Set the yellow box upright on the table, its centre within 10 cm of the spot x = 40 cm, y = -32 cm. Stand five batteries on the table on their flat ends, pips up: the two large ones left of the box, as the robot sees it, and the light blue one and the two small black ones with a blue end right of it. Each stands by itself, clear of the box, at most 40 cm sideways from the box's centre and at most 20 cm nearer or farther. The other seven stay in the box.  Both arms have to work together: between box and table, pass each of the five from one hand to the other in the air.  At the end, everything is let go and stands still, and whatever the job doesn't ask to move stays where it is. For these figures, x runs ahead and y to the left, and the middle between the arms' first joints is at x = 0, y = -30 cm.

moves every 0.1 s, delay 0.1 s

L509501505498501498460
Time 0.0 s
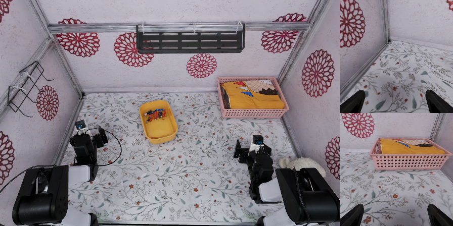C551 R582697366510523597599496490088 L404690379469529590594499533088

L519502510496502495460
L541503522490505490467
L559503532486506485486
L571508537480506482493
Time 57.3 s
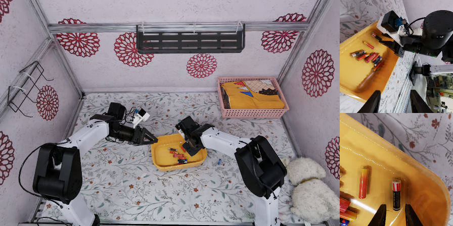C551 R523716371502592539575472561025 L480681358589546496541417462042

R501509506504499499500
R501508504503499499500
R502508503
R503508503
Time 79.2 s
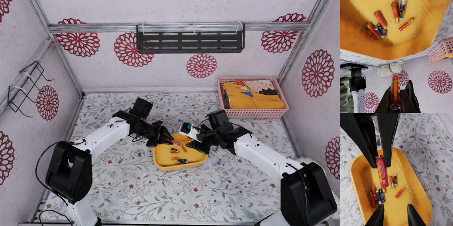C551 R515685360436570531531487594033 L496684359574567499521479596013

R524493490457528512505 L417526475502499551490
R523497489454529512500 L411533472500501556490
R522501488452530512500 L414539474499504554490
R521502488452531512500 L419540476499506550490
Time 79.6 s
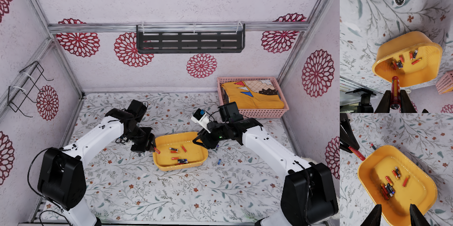C551 R523681361435572524556524579038 L476691353539592502526487596013

R521500488452532513500 L437546480498506538490
R520498489453532513500 L454549484498505528490
R520496490453532513500 L471539492500504518490
R519496490453532514500 L482530498501503512490
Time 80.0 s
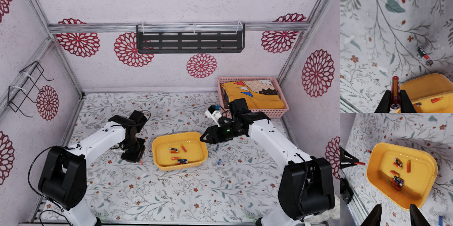C551 R531682360433573516572558538038 L461703348508600498531499595013

R518496490453532514500 L488516501502503508490
R518495489453532514500 L489509501502503506490
R517494490453531514500 L489507498501502506490
R517493491453531515500 L488507496500502506490
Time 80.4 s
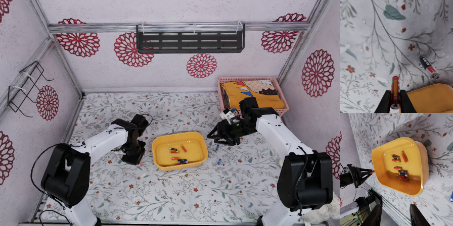C551 R539682360428569510567572485038 L460708349505600500532498595013

R517493492453531515500 L488506495499502506490
R517493491452531515500 L488506494499502506490
R517493492453530516500 L490505495499502505490
R516492492454529516500 L493503496499501503490
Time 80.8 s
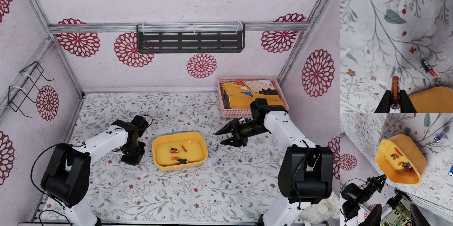C551 R546682361422562508545564437038 L458709348502600500534499594013

R511492492461524514500 L496500498
R507491492468519512500 L498500499
R501491493479511509500
R498492493486506507500
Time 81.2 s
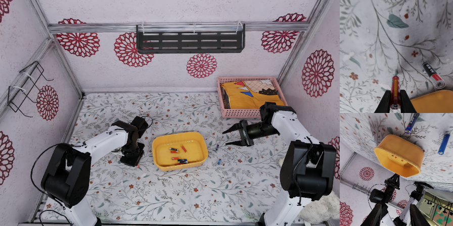C551 R552681361417556508520542412038 L457709348500600500535500594013

R497494494491503505500
R497494494493502504500
R498495494494501503500
R498495494495500503500
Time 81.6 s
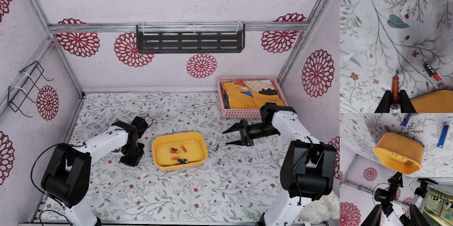C551 R551681360416554508515537409038 L457709348500600500535500594013

R498496495496500503500
R499497497497500502500
R500499498
hold
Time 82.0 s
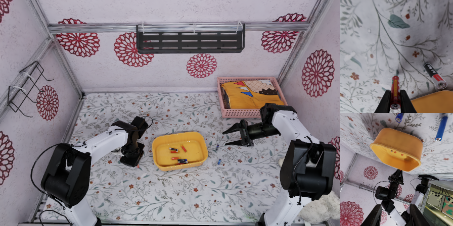C551 R551679359415552506514534407038 L457709348500600500535500594013

hold
hold
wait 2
L501502500
L501505500
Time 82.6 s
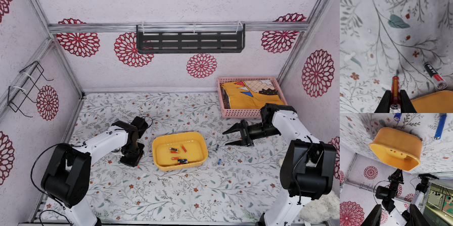C551 R551679359415552506514533407038 L457709348500600500535500594013

L501510501
L502514503
L502515504
L502515505
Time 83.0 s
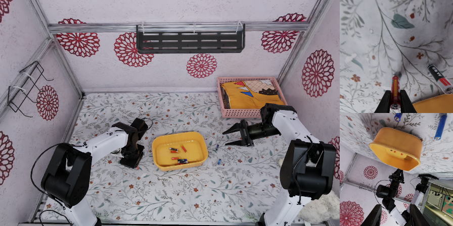C551 R551679359415552506514534407038 L457712347500600499535501594013

L502513505
L503510505
L503509505502500499536
L503508505501500499536
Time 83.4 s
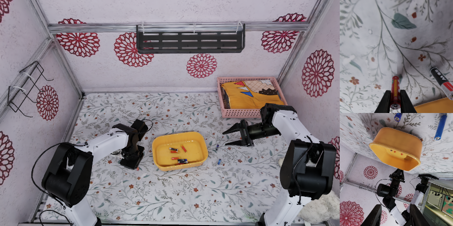C551 R551679359415552506514534407038 L457713347500600499535501594017

L502499505501500500526
L502488505
L505475505501503499500
L507463506502505499500
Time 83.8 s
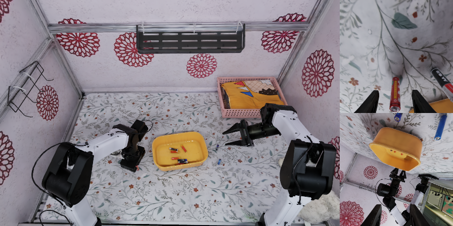C551 R551679359415552506514534407038 L457712347499600498535502594048

L516463507503517498500
L523466505503528497500
L532476504503541497500
L536482504503549496500
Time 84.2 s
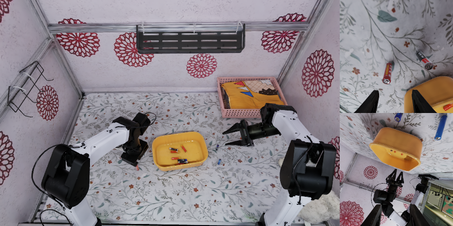C551 R551679359415552506514534407038 L461703349501600501549498587048

L539488506503553496471
L540492507503555497471
L541495508504556497485
L541494508505557497500
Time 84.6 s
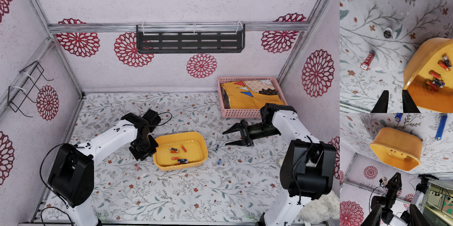C551 R551679359415552506514534407038 L474699350507600502588493546019

L542493509507557496500
L543493510507557496500
L543493510508557496500
L543493510508557496500
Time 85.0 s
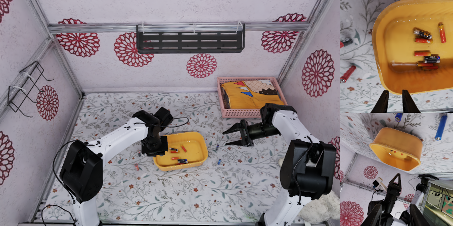C551 R551679359415552506514534407038 L486696352511599503599489493019

L543493509509557496500
L544493509509558495500
L544493508510558495500
L545494508510558495500
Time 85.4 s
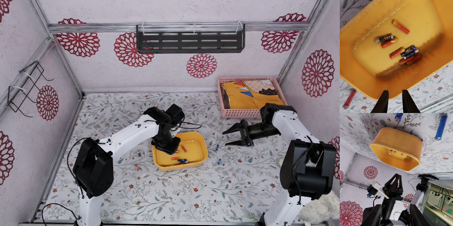C551 R551679359415552506514534407038 L497694353515599503584489448019

L545494507511557495500
L545494507511557495500
L542499506511554495500
L540504506511551495500
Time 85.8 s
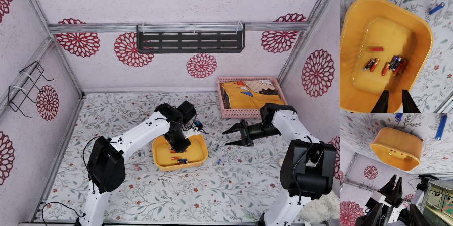C551 R551679359415552506514534407038 L509692355520598502545493411019

L531524504508540496500
L524540503506529496500
L518548503504518496500
L516551505503511496500
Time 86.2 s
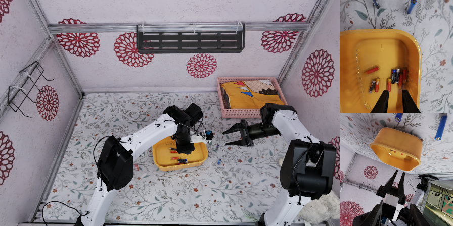C551 R551679359415552506514534407038 L514699355521598500510498401019

L519536507504507494500
L519522508504504493500
L519509507504503493500
L517504506503503494500
